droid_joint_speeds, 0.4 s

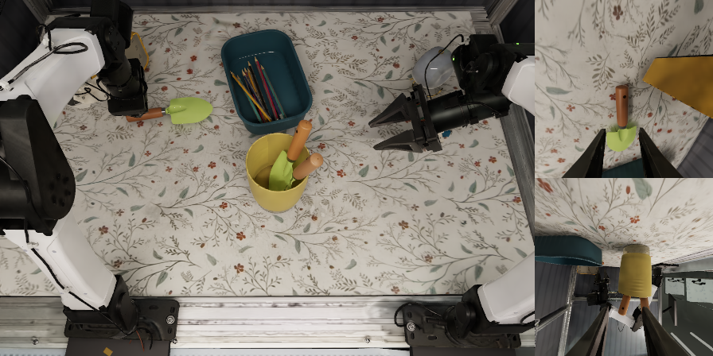R joints 2 105 77 -67 -56 81, 314 -152 151, -8 84 -54, -99 -13 -5, 43. L joints 0 113 88 -54 -6 -101, 418 325 79, 19 11 -98, 96 19 20, 44. Camera 0 37 726, 37 1 -93, 2 -100 -1

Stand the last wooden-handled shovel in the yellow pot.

[-0.07, -0.02, -0.07, 0.06, 0.04, -0.04, 0.52, 0.00, 0.00, 0.00, 0.00, 0.00, 0.00, 0.53]
